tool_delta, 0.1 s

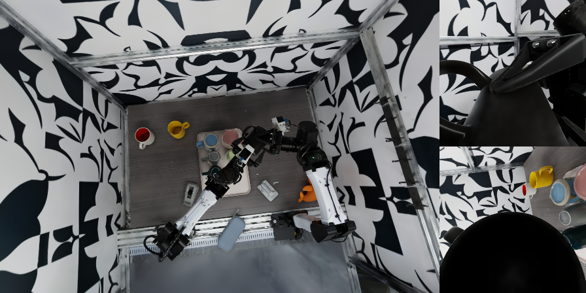R 163 752 172, -94 28 18, 25 96 -14, 81. L 150 756 163, 66 -8 75, 75 -1 -66, 94. Camera 1088, 1 98 19, 100 -1 0

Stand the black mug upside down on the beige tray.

R500500500500500500481 L500500499501500500469
